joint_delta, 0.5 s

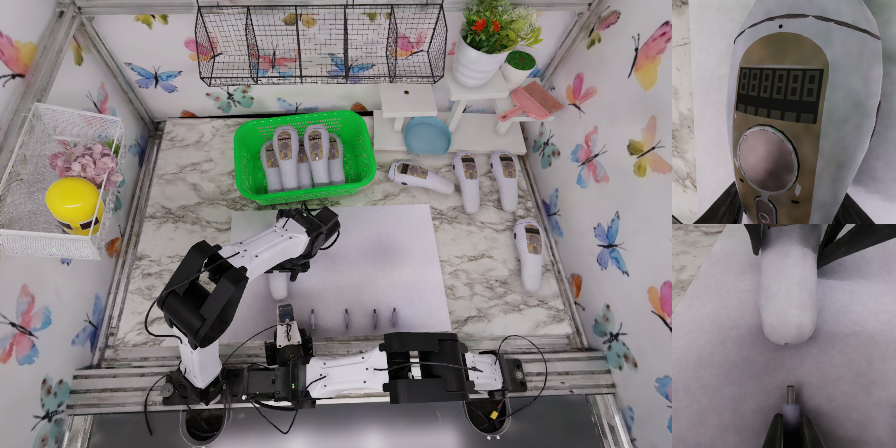R joints 91 127 80 -23 53 75, 126 142 21, 79 22 -58, 17 -98 -14, 9. L joints -40 111 74 -64 -24 -50, 272 161 44, 14 43 -89, 13 -90 -41, 55. Camera -39 40 894, 44 -3 -90, -3 -100 2

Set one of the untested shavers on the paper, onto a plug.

R493499495516498492491 L491505491520475495460
